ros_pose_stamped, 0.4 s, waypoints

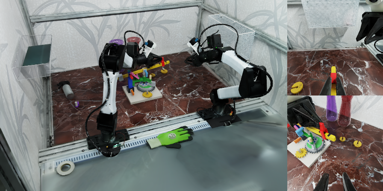R 246 -224 220, 72 52 -47, 59 -81 1, 23. L 339 -92 208, -3 -100 -9, -100 3 -3, 8. Camera -805 397 861, 76 -26 -60, -32 -95 0
right_pose: {position: {x: 0.2460, y: -0.2244, z: 0.2201}, orientation: {x: -0.814, y: -0.267, z: -0.491, w: 0.157}}
right_gripper: {position: 0.0227}
left_pose: {position: {x: 0.3389, y: -0.0920, z: 0.2082}, orientation: {x: 0.507, y: -0.538, z: 0.477, w: 0.476}}
left_gripper: {position: 0.0082}

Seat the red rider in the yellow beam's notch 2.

right_pose: {position: {x: 0.2460, y: -0.2244, z: 0.2200}, orientation: {x: -0.814, y: -0.268, z: -0.491, w: 0.158}}
left_pose: {position: {x: 0.3390, y: -0.0959, z: 0.2070}, orientation: {x: 0.519, y: -0.547, z: 0.462, w: 0.467}}
left_gripper: {position: 0.0000}
